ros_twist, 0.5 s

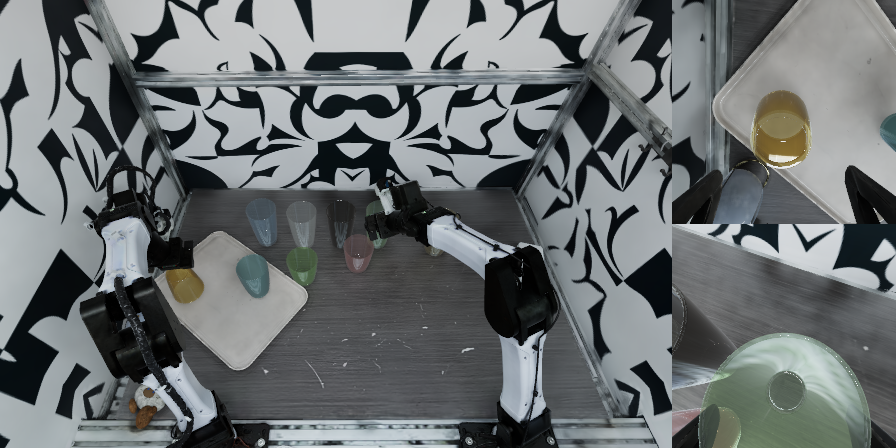R 521 -71 118, 63 29 -72, 41 -91 -1, 89. L 357 464 144, 23 4 -97, 13 -99 0, 89. Camera -118 66 894, 63 -1 -78, 0 -100 0

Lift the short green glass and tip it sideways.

right_twist: {linear: {x: -0.087, y: 0.073, z: 0.101}, angular: {x: -0.08, y: 0.00, z: 0.24}}
right_gripper: {position: 0.090}
left_twist: {linear: {x: 0.000, y: 0.000, z: 0.000}, angular: {x: 0.00, y: 0.00, z: 0.00}}
left_gripper: {position: 0.090}
